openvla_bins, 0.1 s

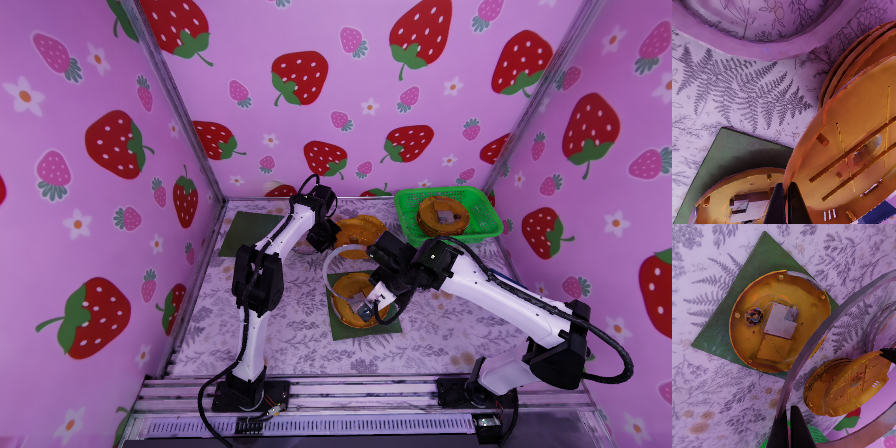R 116 175 716, -24 43 87, -68 -71 16, 3. L -15 77 920, 29 53 80, 73 -66 18, 2. Camera 874, 0 -64 -77

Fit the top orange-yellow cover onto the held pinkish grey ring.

128 128 128 128 128 128 4 124 132 119 130 130 128 0
